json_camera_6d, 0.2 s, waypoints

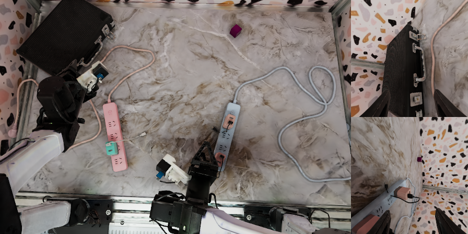R 79 96 627, 20 -79 58, 12 -57 -81, 60. L -292 -147 706, -3 -78 63, 54 52 66, 59. Camera 769, -1 -23 -97
{"right": {"position": [0.079, 0.096, 0.627], "rotation": [-0.973, -0.229, 0.017, 0.119, -0.568, -0.814], "gripper": 0.060}, "left": {"position": [-0.292, -0.147, 0.706], "rotation": [0.841, -0.358, -0.406, 0.541, 0.519, 0.662], "gripper": 0.059}}

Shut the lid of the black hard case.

{"done": true}
